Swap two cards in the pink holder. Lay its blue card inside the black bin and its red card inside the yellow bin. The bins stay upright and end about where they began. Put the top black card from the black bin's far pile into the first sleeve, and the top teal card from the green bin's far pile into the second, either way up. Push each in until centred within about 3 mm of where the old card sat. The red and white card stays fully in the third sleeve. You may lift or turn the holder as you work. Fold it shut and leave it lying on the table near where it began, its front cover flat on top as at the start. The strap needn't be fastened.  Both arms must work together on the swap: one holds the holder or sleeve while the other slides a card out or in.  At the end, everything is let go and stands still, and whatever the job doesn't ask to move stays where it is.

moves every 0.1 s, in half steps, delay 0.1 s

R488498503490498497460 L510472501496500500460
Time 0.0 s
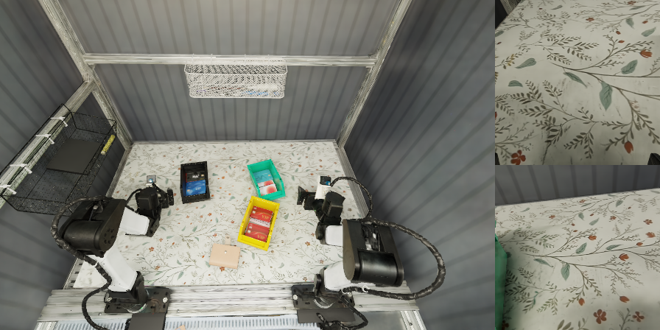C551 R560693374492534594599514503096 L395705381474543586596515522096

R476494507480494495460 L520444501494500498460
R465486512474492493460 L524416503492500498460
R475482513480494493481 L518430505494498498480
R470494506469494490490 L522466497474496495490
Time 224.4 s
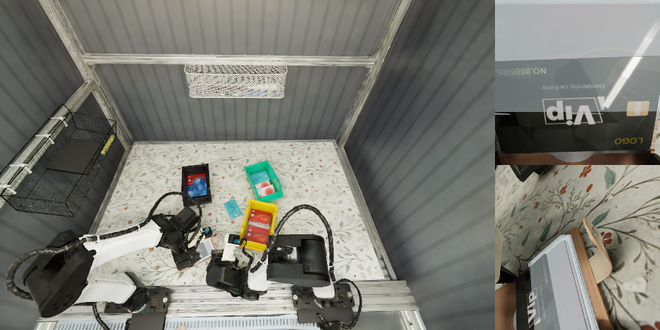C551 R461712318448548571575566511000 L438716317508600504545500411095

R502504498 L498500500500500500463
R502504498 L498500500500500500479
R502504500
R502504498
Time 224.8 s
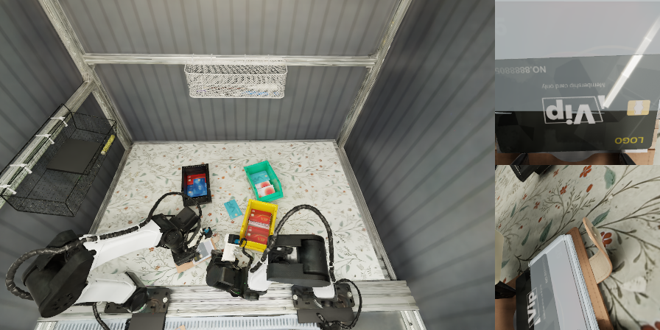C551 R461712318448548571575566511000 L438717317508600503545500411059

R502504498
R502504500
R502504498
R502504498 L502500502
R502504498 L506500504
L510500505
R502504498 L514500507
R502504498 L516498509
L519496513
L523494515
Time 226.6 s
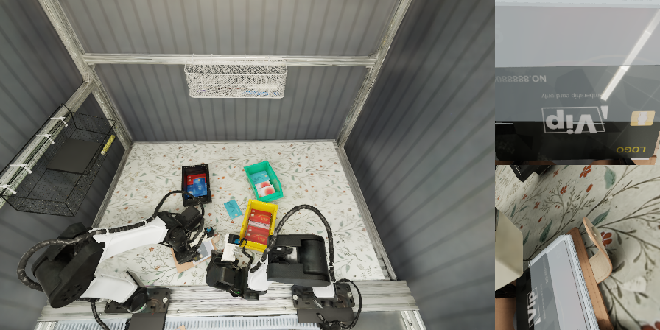C551 R461712318448548571575566511000 L439717317503600500546498411058

R502504498 L537494524509500490500
R502504500 L537494524509502490500
R502504498 L537494524509502490500
R502504498 L537492524509502488500
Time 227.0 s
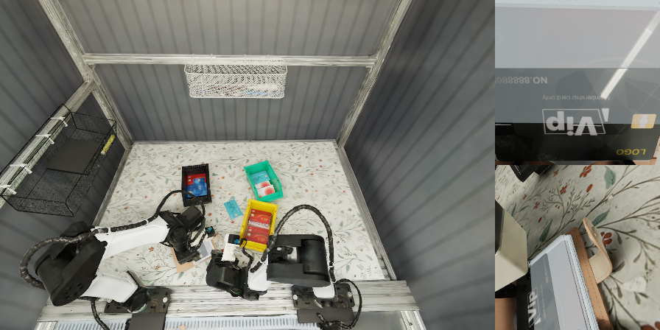C551 R461712318448548571575566511000 L439717317502600500547499412058

R502504498 L537492524509502488500
R502504498 L537492524509502488500
R502504498 L537492524509502488500
R502504498 L537492524509502488500
R502504498 L535492522509502488500
R502504500 L527492518509502488500
R502504498 L519492513509502488500
R502504498 L510492507509502488500
R502504500 L502490500507502488500
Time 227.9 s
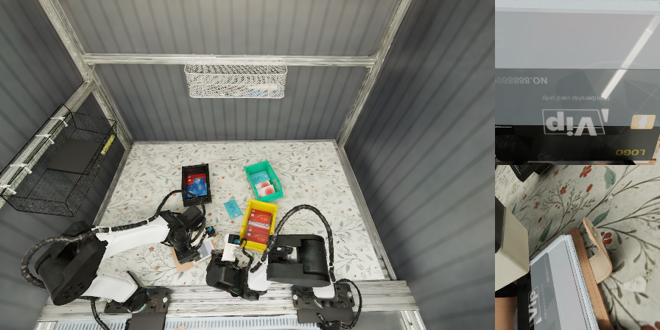C551 R461712318448548571575566511000 L440717318503600501547499412058

R502504498 L488486493504502492500
R502504498 L481482487
R502504498 L479476487500494502534
R502504498 L479472485496488504533
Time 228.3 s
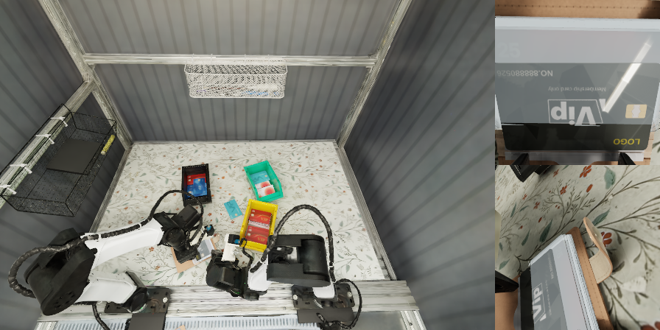C551 R461712318448548571575566511000 L440715319510599505546500411066

R502504500 L485476487492472506518
R502504498 L494478496492458506500
R502504498 L504478504492446504500
R502504500 L506482506492442504500
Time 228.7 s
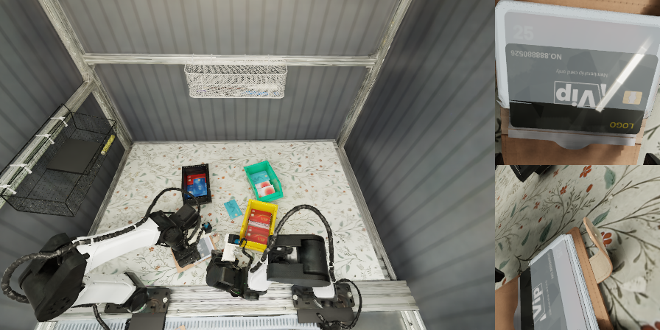C551 R461712318448548571575566511000 L440712318509599504556498417091

R502504498 L506486504490440505500
R502504498 L506486502492438506500
R502504500 L506484502492438506500
R502504498 L506484504492438506500
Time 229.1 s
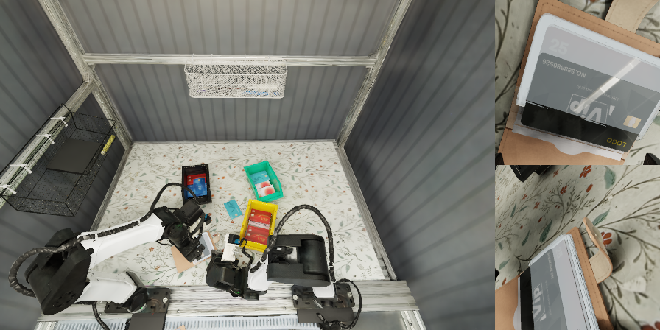C551 R461712318448548571575566511000 L442710320509600504576496435091

R502504498 L504484504492436506500
R502504500 L504486504492436506500
R502504498 L502490502492436508500
L502494502492438508500
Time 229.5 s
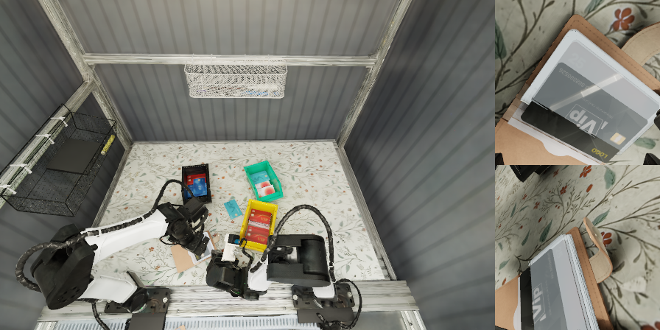C551 R461712318448548571575566511000 L445708322508600503591493459091

R502504498 L500498500492438508500
R502504500 L498498500494438508500
L498498500494436508500
L498498502494436508500
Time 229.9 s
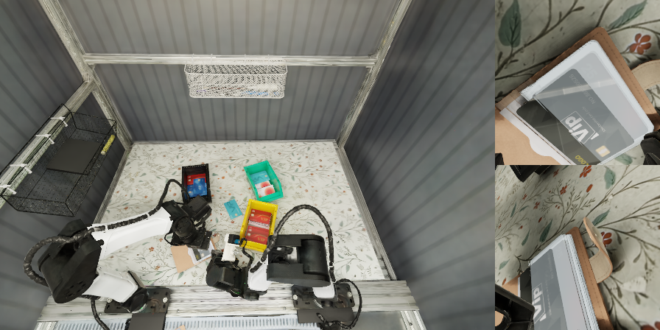C551 R461712318448548571575566511000 L447709322507600502599493486091

R502504498 L498500504494436508500
R502504498 L498500504496438508500
R502504500 L498500502496438508500
L498500502496438508500
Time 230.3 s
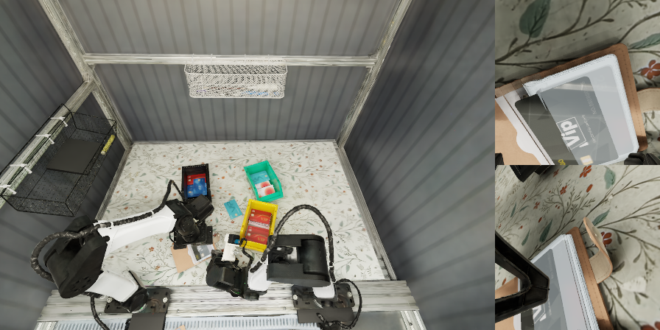C551 R461712318448548571575566511000 L448709323507600501599493515091

R502504500 L498504504496442508500
L498508506498448508500
R502504500 L496506504500464506500
R502504500 L496506504500478506500
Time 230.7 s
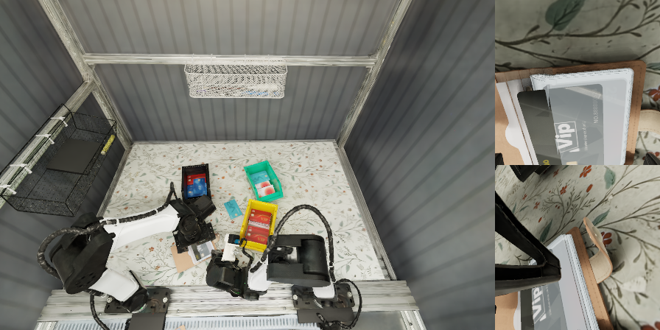C551 R461712318448548571575566511000 L449711323506600500592495539091

R502504498 L494510504502488506500
R502504498 L492514502500492508500
R502504500 L490518499500494508500
R502504500 L488514497500496508500
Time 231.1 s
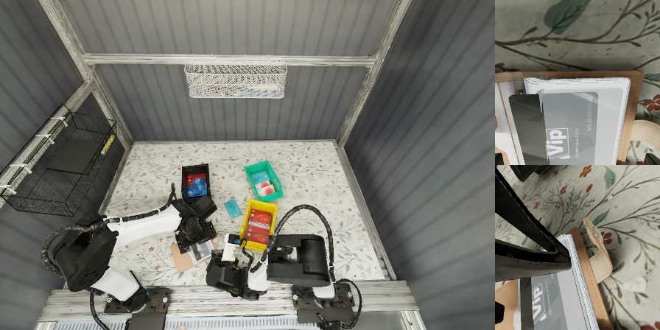C551 R461712318448548571575566511000 L450712324506600500589494545091

R502504498 L486510493500496508500
R502504500 L482508491499496510500
R502504500 L481508489497496510500
R502504498 L480508491497498510500
